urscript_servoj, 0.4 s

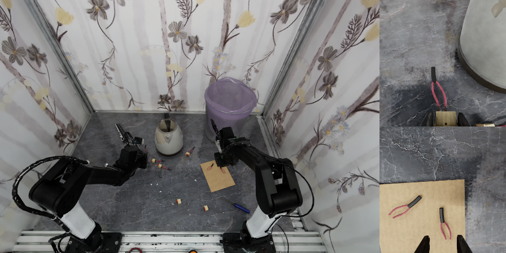R joints 11 97 62 -41 1 -3, 338 -234 66, 23 4 -97, 24 -97 2, 27. L joints -21 98 34 28 -9 -8, 390 172 54, 79 -17 -59, -20 -98 2, 21. Camera -114 -52 864, 65 -2 -76, 0 -100 2
servoj([0.1953, 1.6883, 1.0759, -0.7122, 0.0147, -0.0446]) # right
rq_move(185) # right
servoj([-0.3679, 1.7124, 0.5865, 0.4933, -0.1503, -0.1367]) # left
rq_move(200) # left

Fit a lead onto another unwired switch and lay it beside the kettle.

servoj([0.1884, 1.6985, 1.0967, -0.7738, -0.0015, -0.0490]) # right
rq_move(186) # right
servoj([-0.3614, 1.9350, 0.5422, 0.8543, -0.1784, -0.1164]) # left
rq_move(255) # left
